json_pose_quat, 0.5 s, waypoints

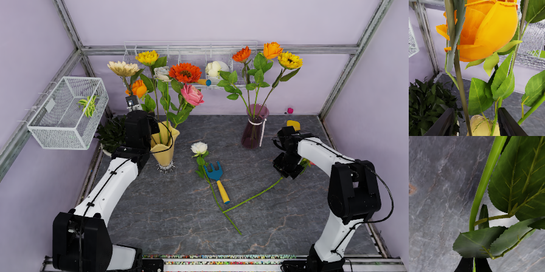R 347 -263 54, 7 -6 -100, -74 -67 -1, 5. L 448 287 303, 95 18 -25, 22 -97 11, 47. Camera -139 64 889, 64 0 -77, 0 -100 0
{"right": {"position": [0.347, -0.263, 0.054], "rotation": [0.012, 0.912, -0.407, 0.045], "gripper": 0.005}, "left": {"position": [0.448, 0.287, 0.303], "rotation": [0.022, -0.782, -0.121, -0.611], "gripper": 0.047}}

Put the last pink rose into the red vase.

{"right": {"position": [0.370, -0.254, 0.182], "rotation": [0.024, 0.914, -0.335, 0.229], "gripper": 0.000}, "left": {"position": [0.362, 0.287, 0.310], "rotation": [0.023, -0.781, -0.115, -0.613], "gripper": 0.048}}
